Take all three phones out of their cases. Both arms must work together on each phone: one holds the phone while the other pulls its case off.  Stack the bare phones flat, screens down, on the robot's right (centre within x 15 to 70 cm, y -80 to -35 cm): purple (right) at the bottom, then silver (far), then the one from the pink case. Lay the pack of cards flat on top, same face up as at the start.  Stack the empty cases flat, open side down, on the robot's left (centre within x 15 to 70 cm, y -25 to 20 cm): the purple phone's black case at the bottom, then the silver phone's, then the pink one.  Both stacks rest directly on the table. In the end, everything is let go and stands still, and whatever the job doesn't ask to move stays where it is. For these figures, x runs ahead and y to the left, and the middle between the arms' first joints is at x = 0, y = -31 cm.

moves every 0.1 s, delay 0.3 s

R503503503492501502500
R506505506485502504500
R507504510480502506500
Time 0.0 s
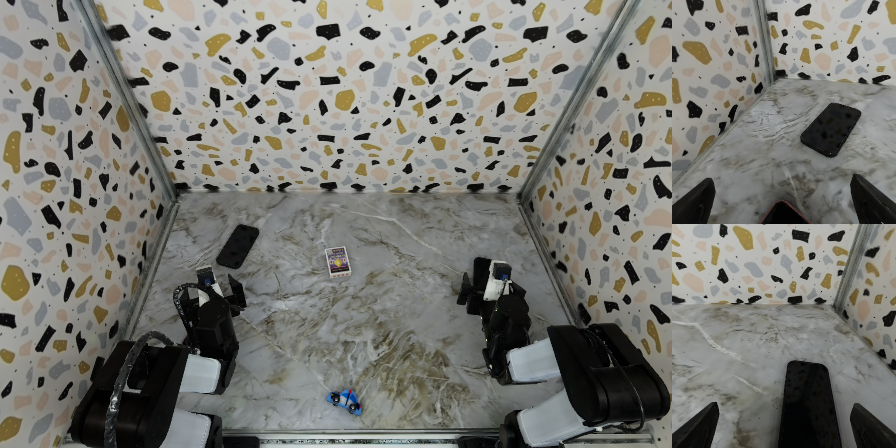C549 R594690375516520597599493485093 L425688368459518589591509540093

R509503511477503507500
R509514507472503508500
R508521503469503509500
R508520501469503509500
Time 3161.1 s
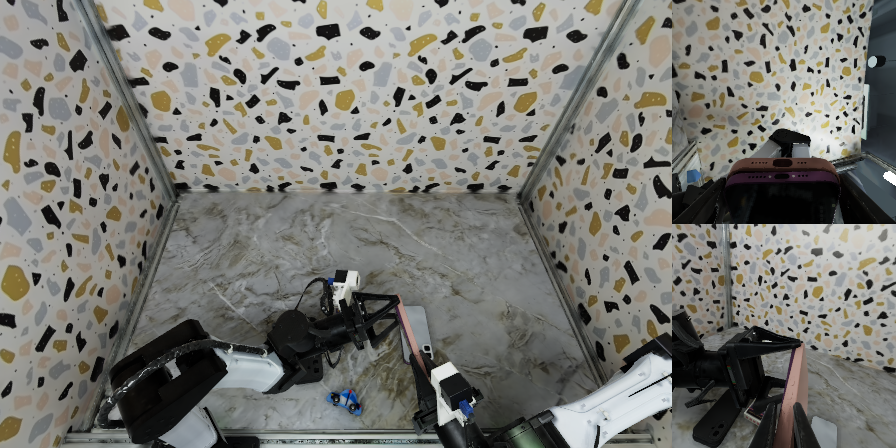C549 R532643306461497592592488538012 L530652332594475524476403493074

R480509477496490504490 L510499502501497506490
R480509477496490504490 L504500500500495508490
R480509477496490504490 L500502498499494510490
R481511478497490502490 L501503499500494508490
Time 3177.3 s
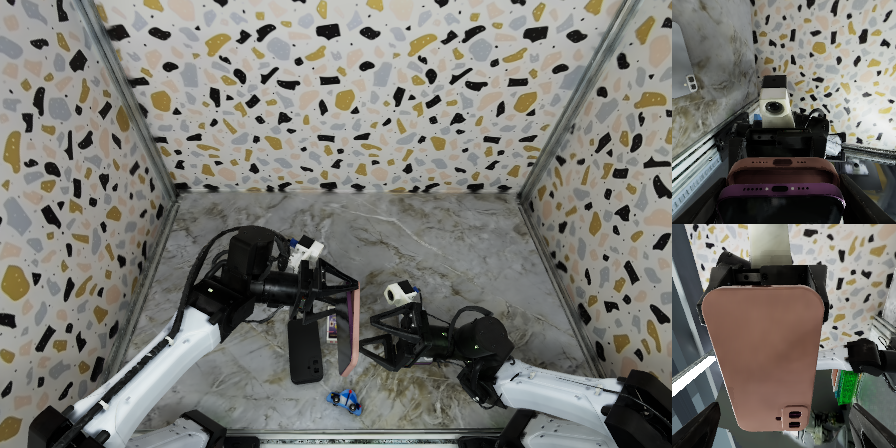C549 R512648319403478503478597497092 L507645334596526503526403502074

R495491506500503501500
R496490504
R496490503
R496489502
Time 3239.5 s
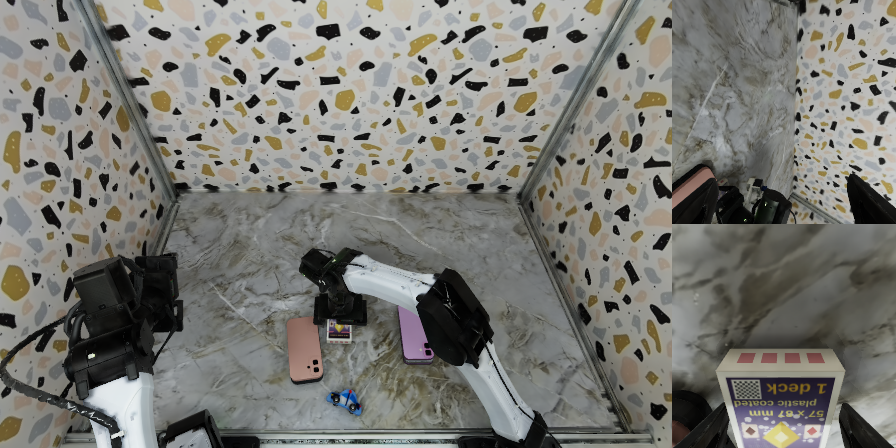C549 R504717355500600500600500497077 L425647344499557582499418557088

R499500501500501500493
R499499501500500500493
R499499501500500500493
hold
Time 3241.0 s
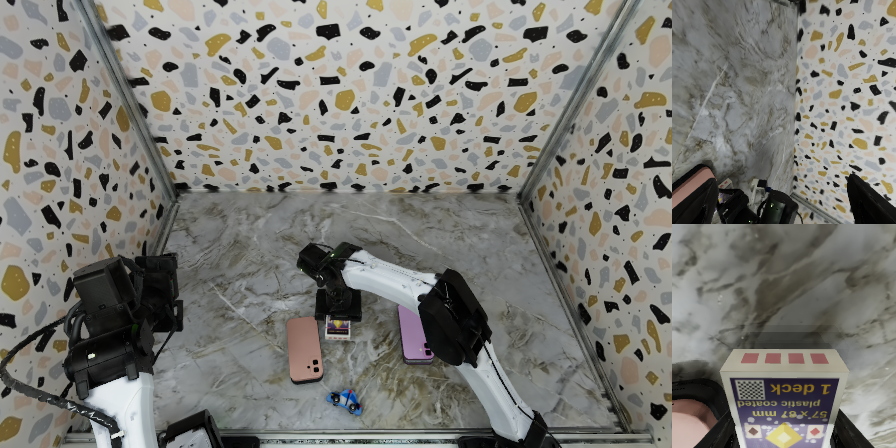C549 R503713356501600499600499496060 L425647344499557582499418557088

R537476502503499503490
R533482503504497504490
R534485502505497504490
R543485501504497503490
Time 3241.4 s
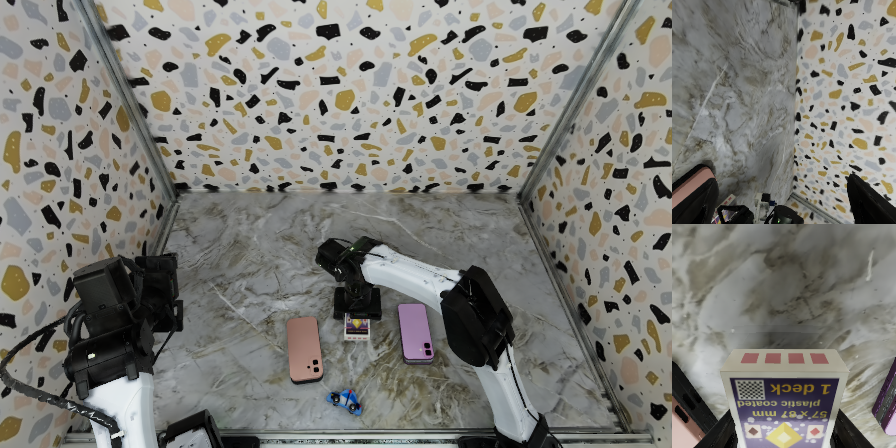C549 R516707353504600496600496495060 L425647344499557582499418557088

R533482505505498504490
R532482506506497504490
R535485503505496504490
R542487500504497503490
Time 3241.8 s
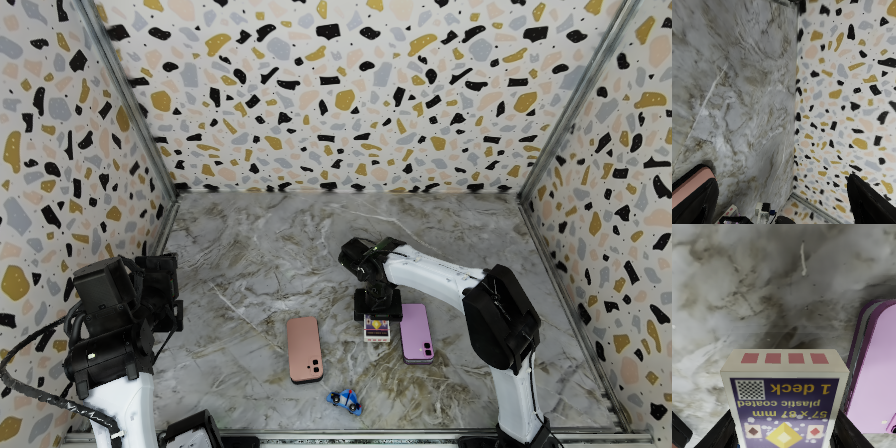C549 R527707353504600495600496496060 L425647344499557582499418557088

R535486502504498502490
R529489503505497503490
R524493502505496502490
R525495500504497502490
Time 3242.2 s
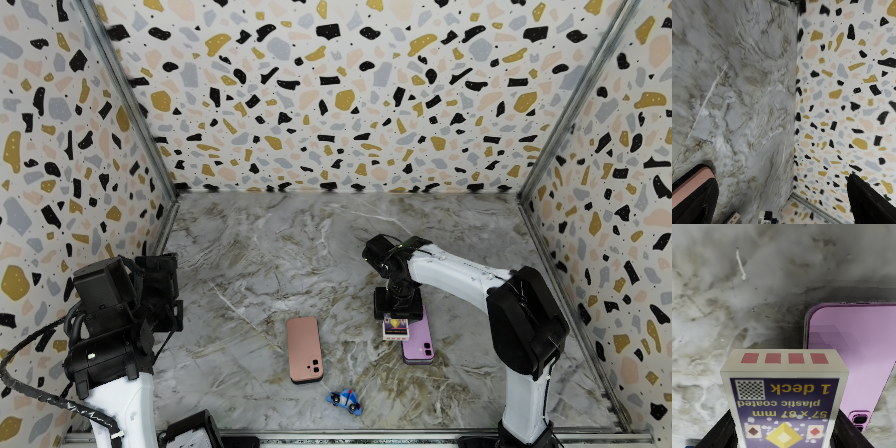C549 R538706353502600495600498496060 L425647344499557582499418557088

R523494501505498502490
R519492502505498502490
R514491502505498502490
R509493502505498501490
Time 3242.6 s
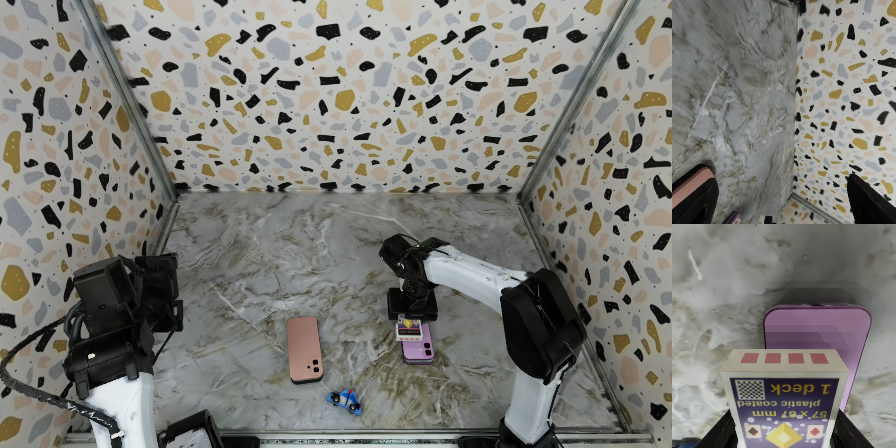C549 R545707353501600495600499497060 L425647344499557582499418557088

R507496501505498501490
R506499500504498501490
R506499501504499501490
R506499502504499501490
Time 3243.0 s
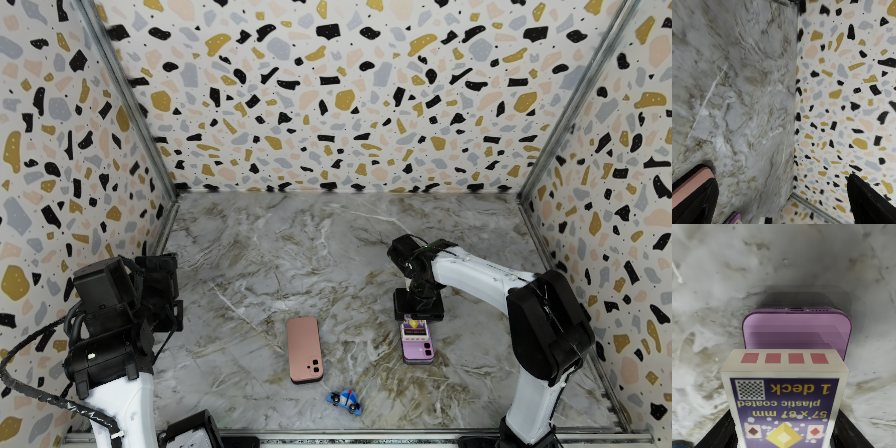C549 R548708353501600496600499498060 L425647344499557582499418557088

R506498502504500501490
R506496501504500501490
R506495501503500500490
R507495500
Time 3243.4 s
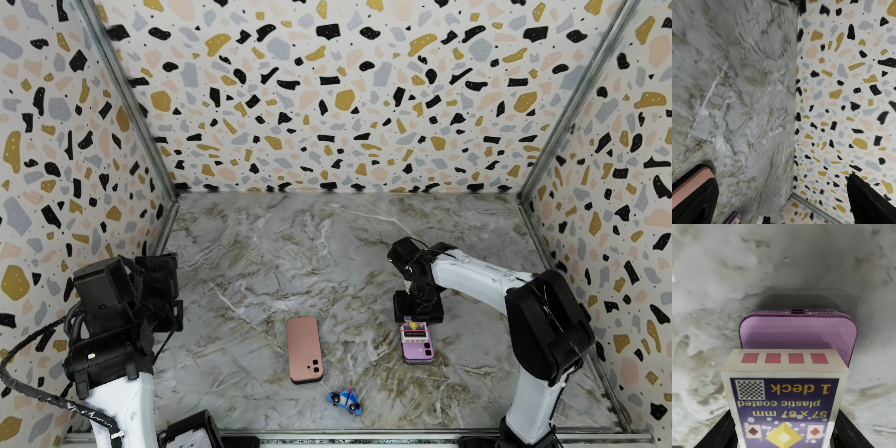C549 R548710353500600497600500499060 L425647344499557582499418557088

R507495500
R507495500
R506495500
R505495501
R502496501
R500497501
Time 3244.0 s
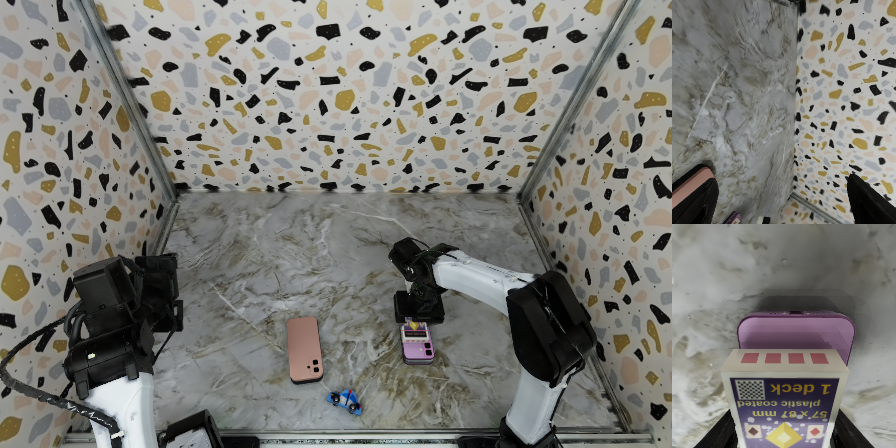C549 R549710353500600498600500499060 L425647344499557582499418557088

hold
hold
hold
R500502500
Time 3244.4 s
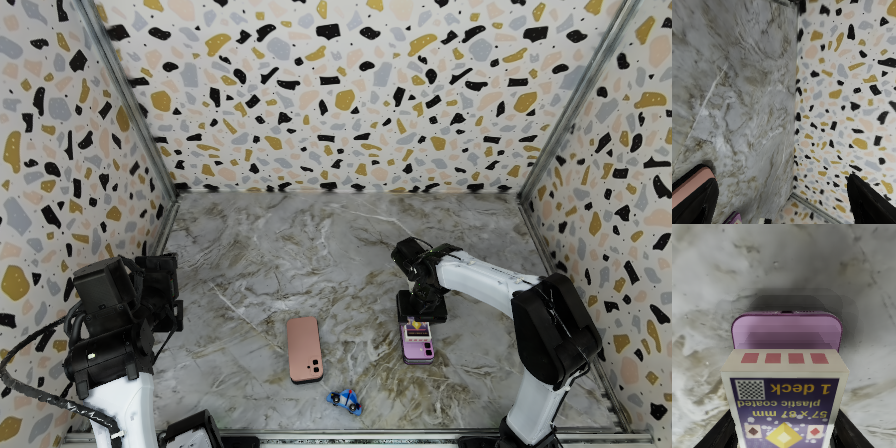C549 R550709353500600500600500499060 L425647344499557582499418557088

R499504500
R500507499
R500508500
R499507500
R499505500
R499505501
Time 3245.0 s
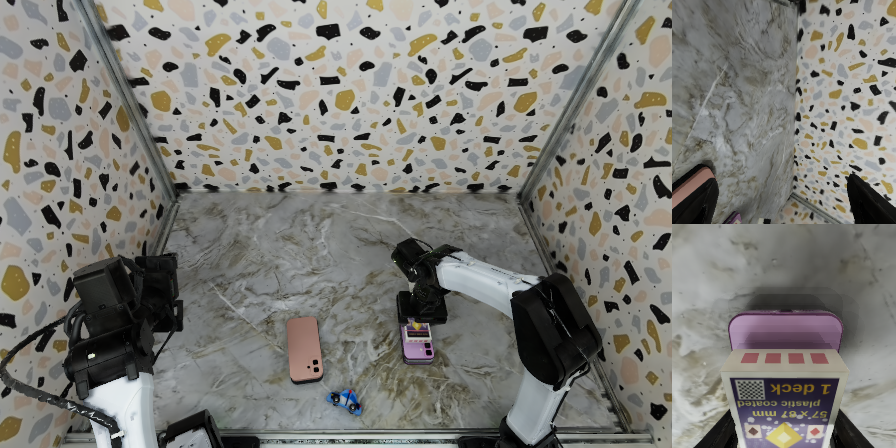C549 R550709353500600499600500499060 L425647344499557582499418557088

R499505501
R499505500
R499505501
R499505500
R499505500
R499505500
R499505501
R499505501
R499505501
R499504500
R499504500500500500517
R499504500500500500517
R499503500500500500513
hold
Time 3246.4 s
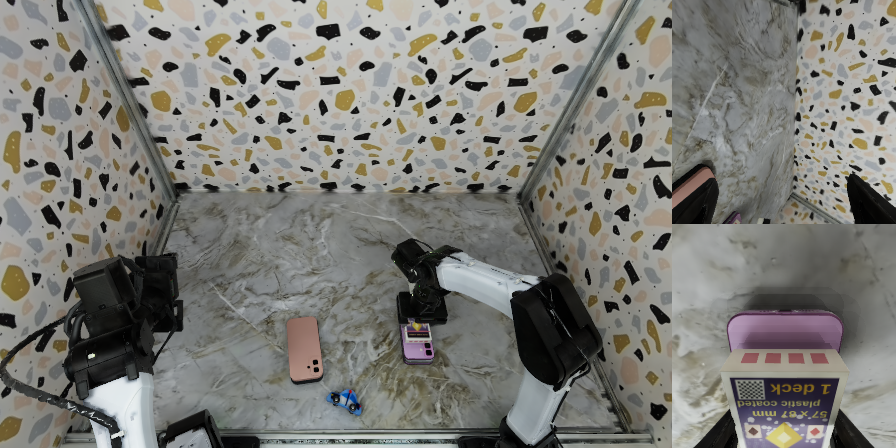C549 R550710353500600500600500499061 L425647344499557582499418557088

R501500498
R501500497
R501499498
R500498499
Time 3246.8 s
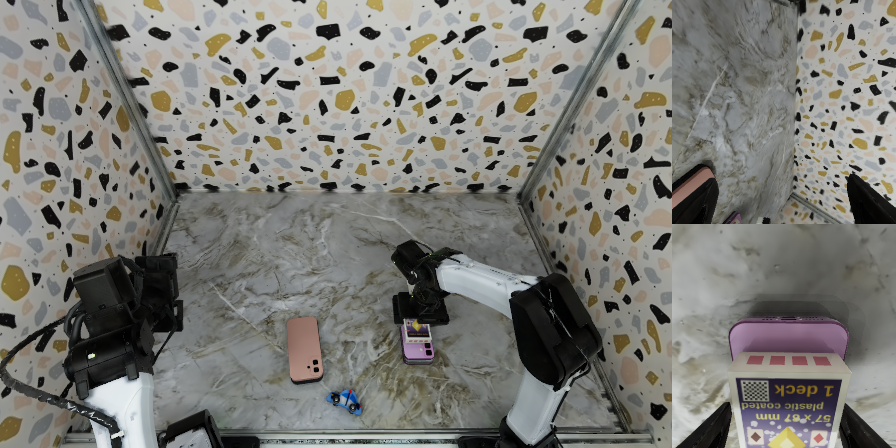C549 R550711353499600501600501499075 L425647344499557582499418557088

hold
R500498500
R500498501
R499498501
R499498502
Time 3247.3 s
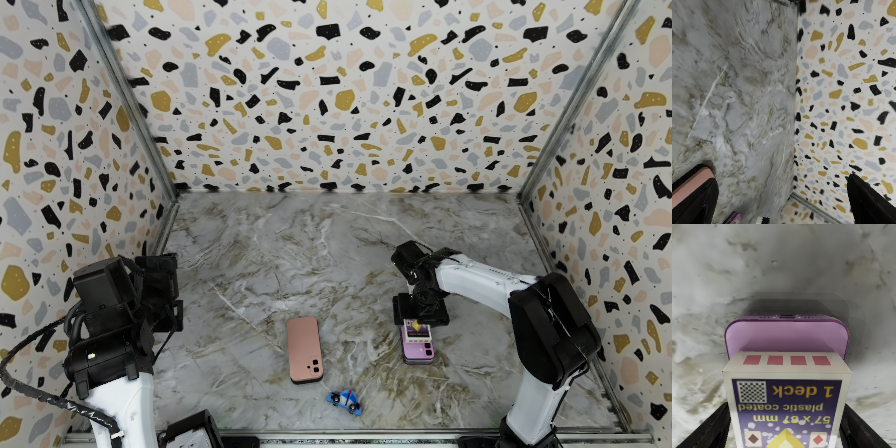C549 R550711353500600500600500499075 L425647344499557582499418557088

R499499502
hold
hold
hold
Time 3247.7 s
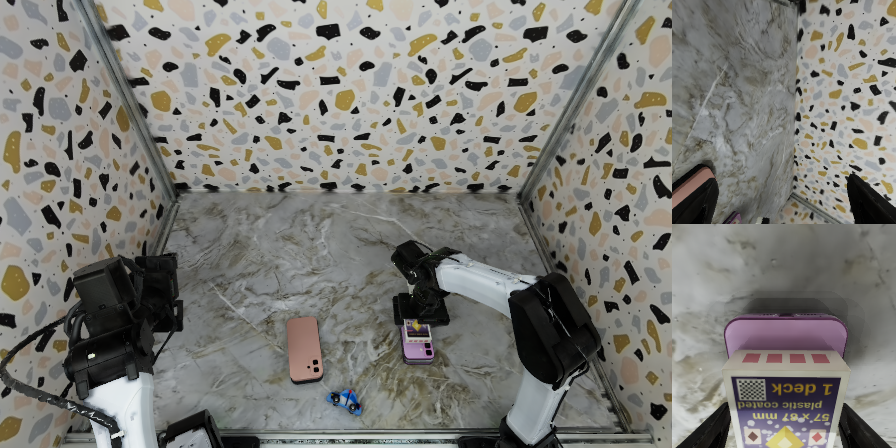C549 R550711353500600500600500499075 L425647344499557582499418557088

hold
R500488500
R500476500
R500466500
R501461498
R502458495
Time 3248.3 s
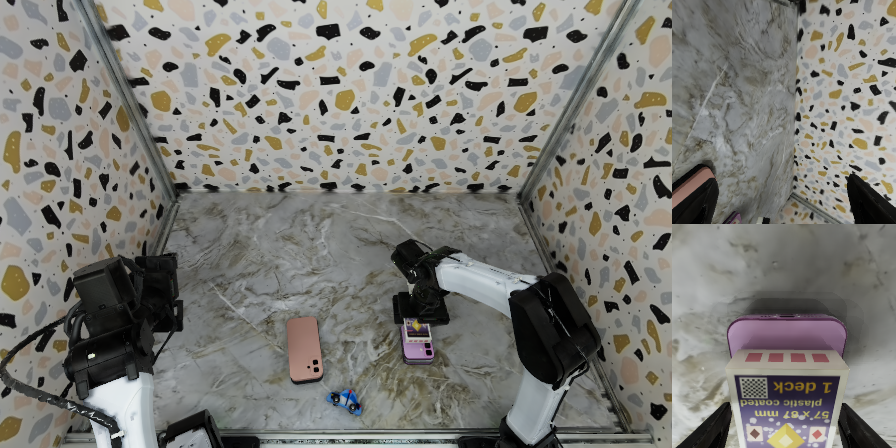C549 R550710353500600500600500499075 L425647344499557582499418557088

R503455494
R504466494
R504478493
R504489492
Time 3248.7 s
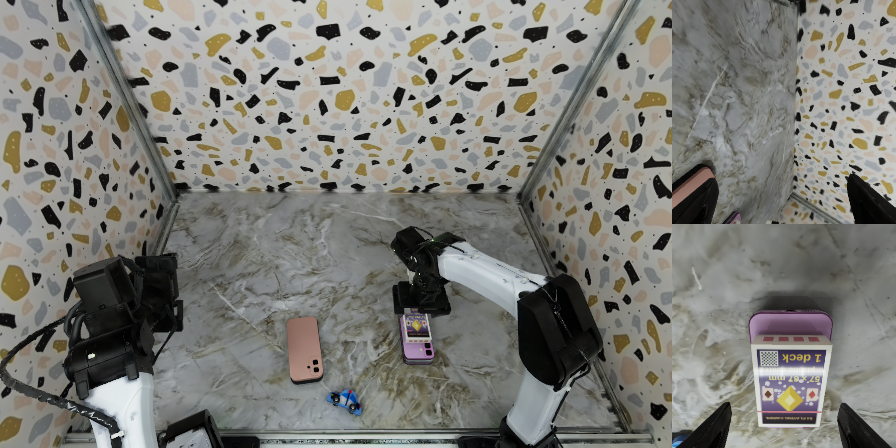C549 R549700355500600500600500499075 L425647344499557582499418557088

R503492494
R502492497
R502492498
R501492498
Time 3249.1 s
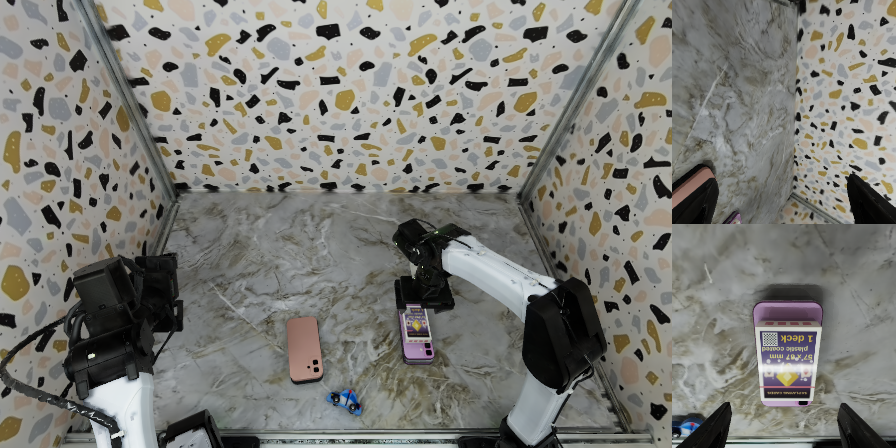C549 R549695354501600499600499499075 L425647344499557582499418557088

R501495499
R501498499
hold
R500502499
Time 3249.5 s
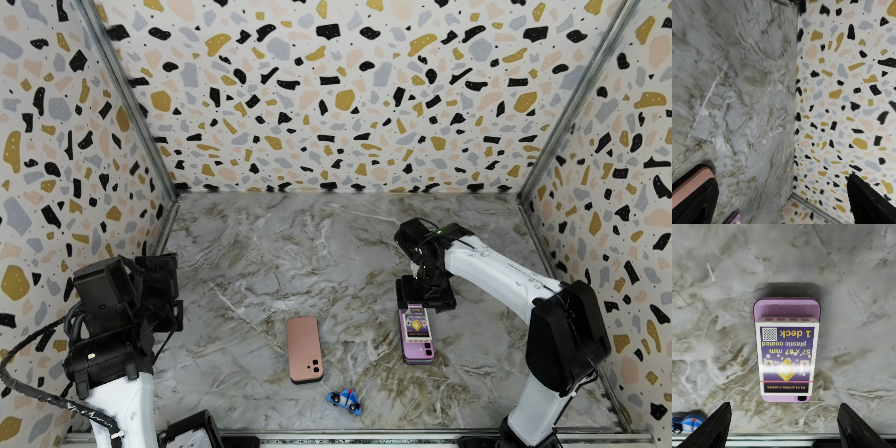C549 R549693354500600500600500499075 L425647344499557582499418557088

R500502499
R500502500
R501502500
R501502500
hold
R500502499
R500502499
R506496498502493497517
R511490497505487494517
R515483496508482492509
R518478495510479491500
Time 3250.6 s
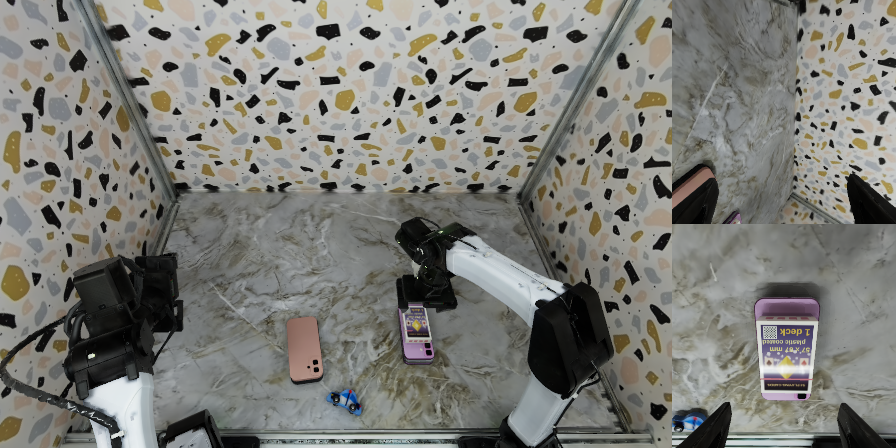C549 R550693353500600501600500500079 L425647344499557582499418557088

R518478494510477490500
R519480495510477488500
R519481496510477488500
R519481497510477487500
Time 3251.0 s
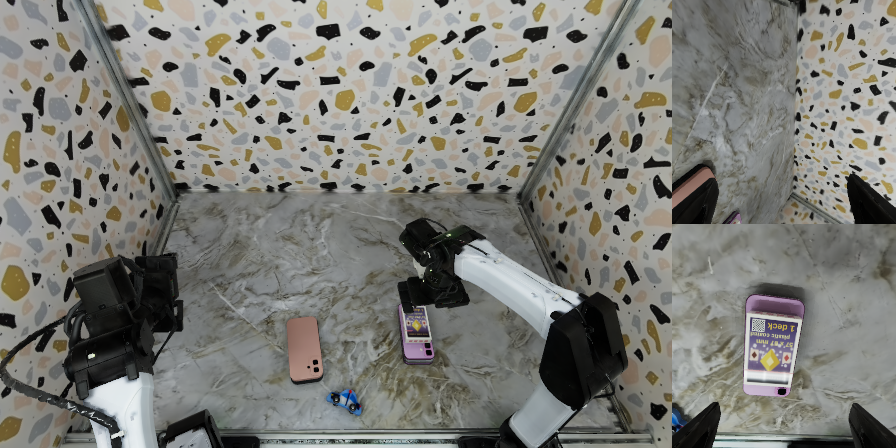C549 R554688352505599509599493515091 L425647344499557582499418557088

R519480497510477488500
R519480498510476488500
R519480498510476488500
R518480499511476488500
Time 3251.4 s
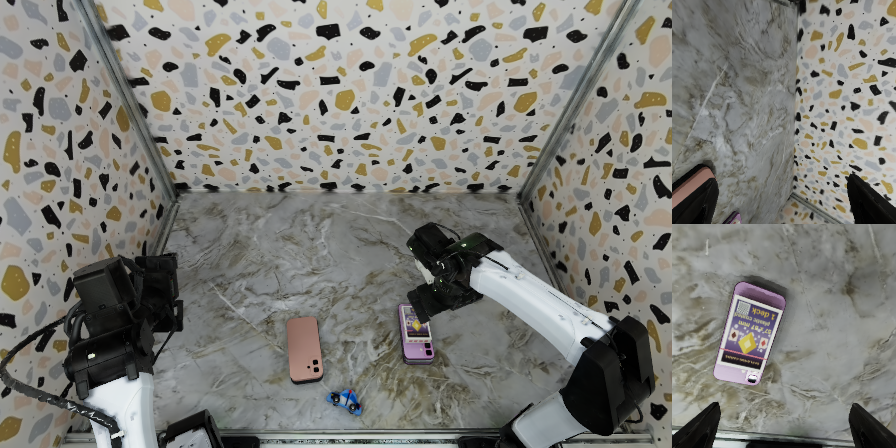C549 R559682350512597520592481535091 L425647344499557582499418557088

R516480501512477488500
R515479502512477488500
R514479504512477488500
R513478504512477488500
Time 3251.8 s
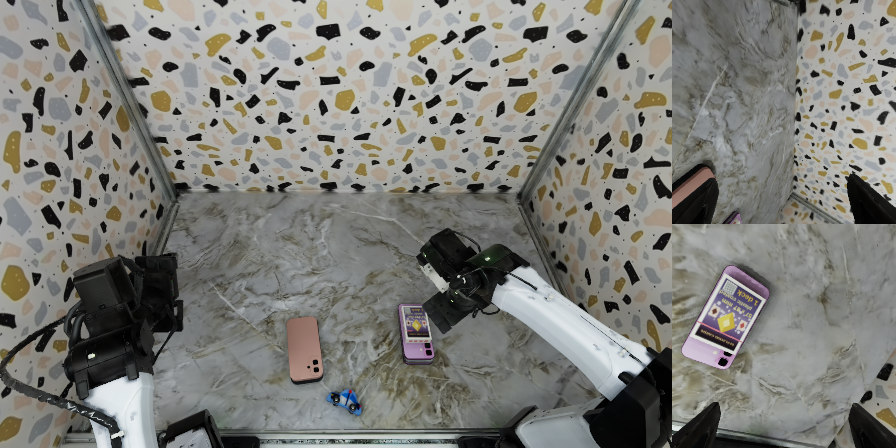C549 R565676347516593532579468552091 L425647344499557582499418557088

R513478504513476488500
R513478505513477489500
R513478505513477489500
R513477506513477489500
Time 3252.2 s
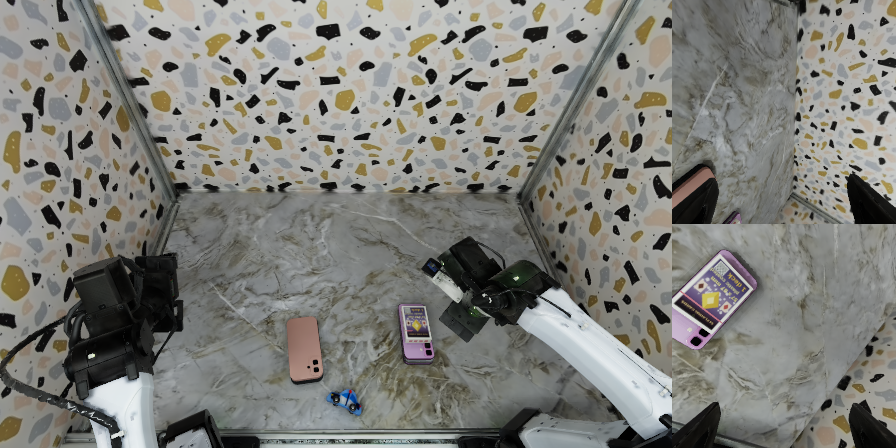C549 R570671344517588545561455565091 L425647344499557582499418557088

R513477507513477489500
R512476507513477489500
R510476507513477489500
R507476506512476490500
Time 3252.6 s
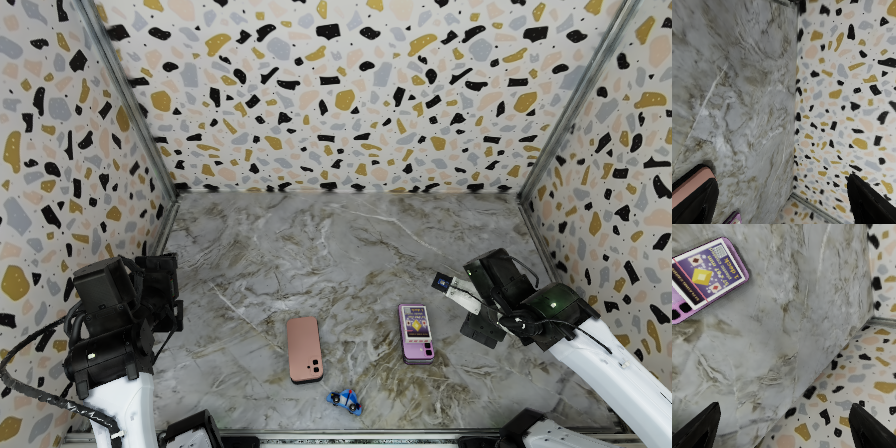C549 R575665342513581557540443572091 L425647344499557582499418557088

R506476506512475490500
R505476507512474491500
R499482508510479494500
R492487510507484497500
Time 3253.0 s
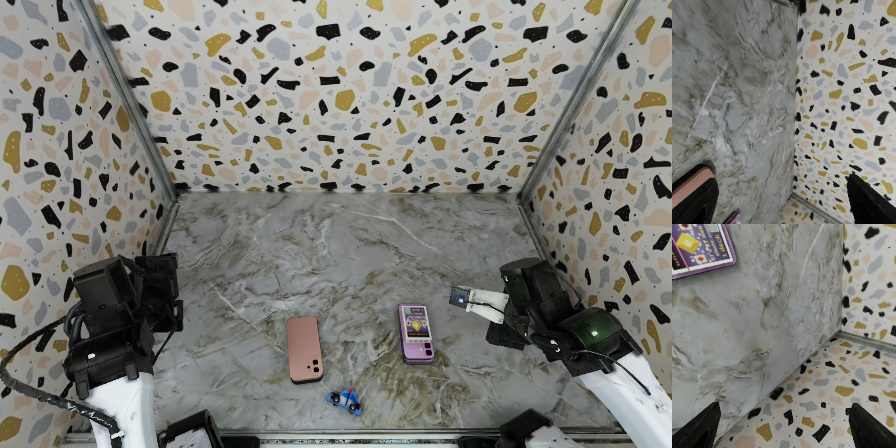C549 R582659340510573567519432571091 L425647344499557582499418557088

R487490511505489499500
R489492512504493501500
R491492512505496502500
R492491512505497503500
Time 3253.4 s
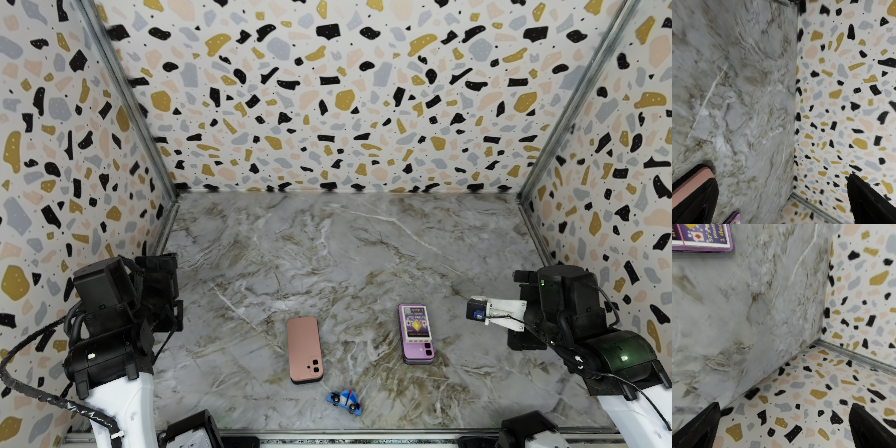C549 R585655339504568573503427568091 L425647344499557582499418557088

R494492510505498502500
R496494508503499502500
R498496504
R500497502
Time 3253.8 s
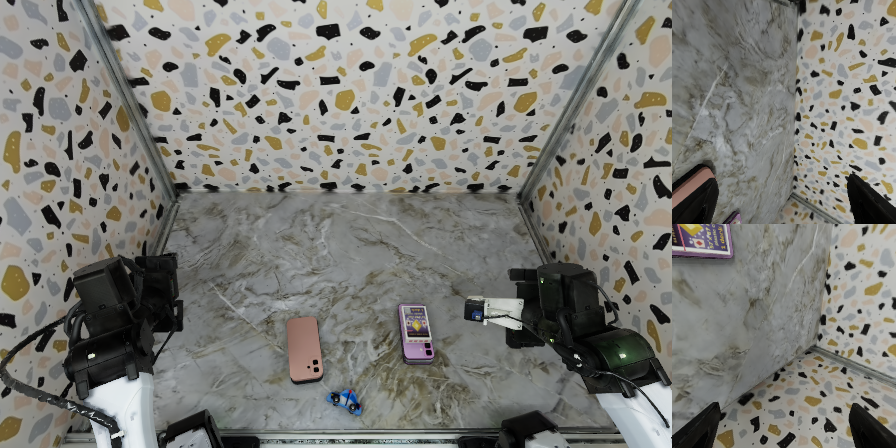C549 R584655340501567574500426567091 L425647344499557582499418557088

hold
hold
hold
hold
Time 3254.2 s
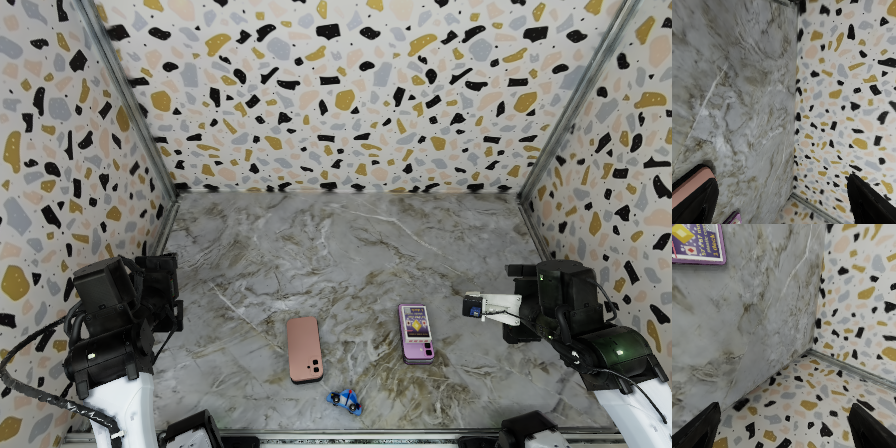C549 R582654342499566575500425566091 L425647344499557582499418557088

hold
hold
hold
hold
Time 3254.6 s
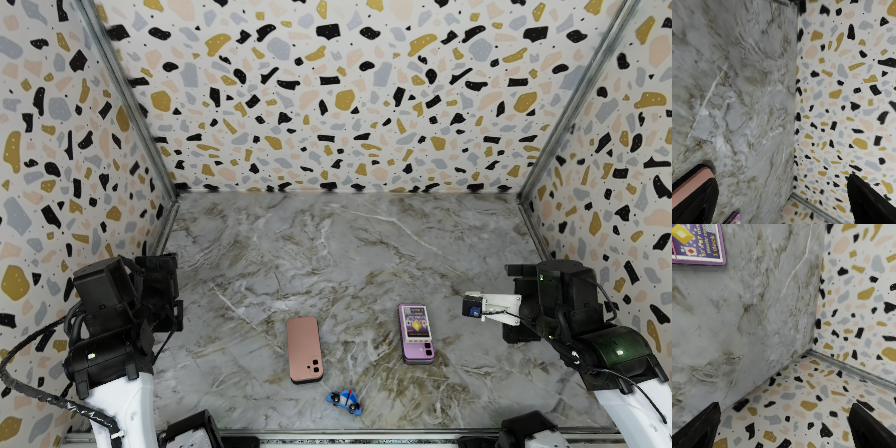C549 R582654342499566575500425566091 L425647344499557582499418557088

hold
hold
hold
hold
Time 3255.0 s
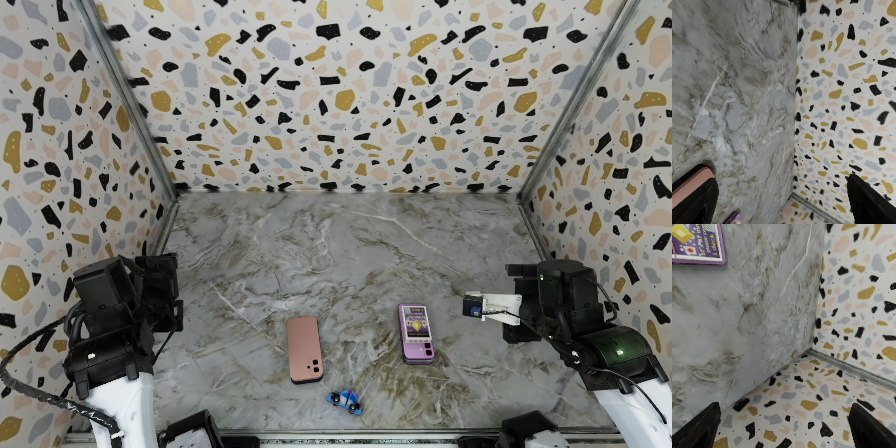C549 R583654342499566575500425566091 L425647344499557582499418557088

hold
hold
hold
hold
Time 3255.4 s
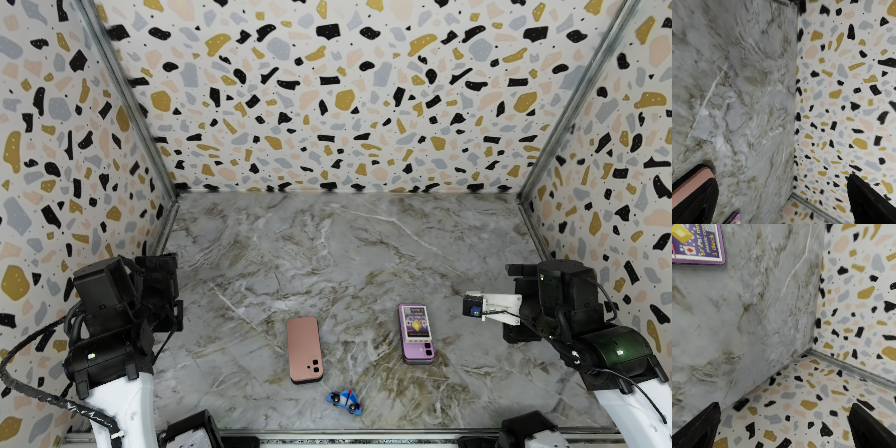C549 R583654342499566575500425566091 L425647344499557582499418557088

done
